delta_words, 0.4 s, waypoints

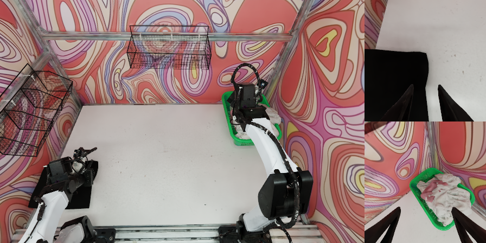R 283 579 588, 39 49 78, 79 25 -56, 92. L -415 803 362, -7 78 62, 100 3 7, 45. Camera 886, 1 77 64, 100 -1 0

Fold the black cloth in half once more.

L left 1 up 1 near 22 tipnear 6 cw 4 tipright 3 close 6
